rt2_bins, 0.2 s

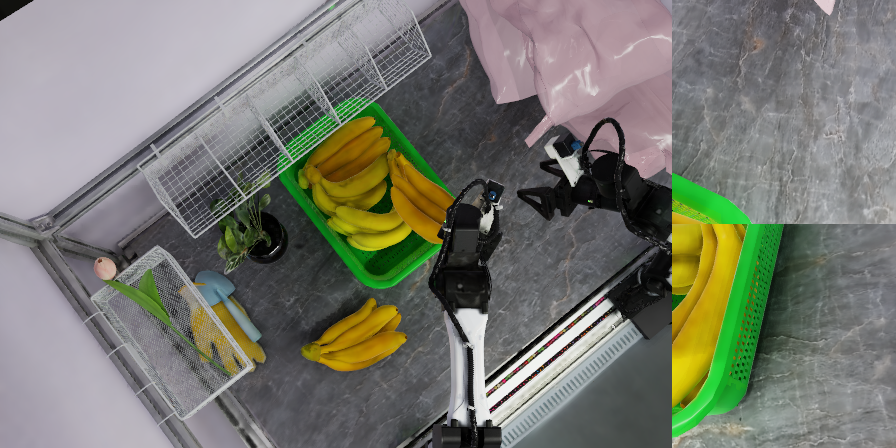R 324 -184 203, 70 40 -59, 17 -90 -41, 91. L 343 -46 242, 26 -65 -71, -92 -40 3, 14. Camera 336 292 1587, 12 -9 -99, -62 -78 0

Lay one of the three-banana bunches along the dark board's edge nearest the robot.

0 128 128 128 128 128 128 0 128 128 127 128 128 127 255
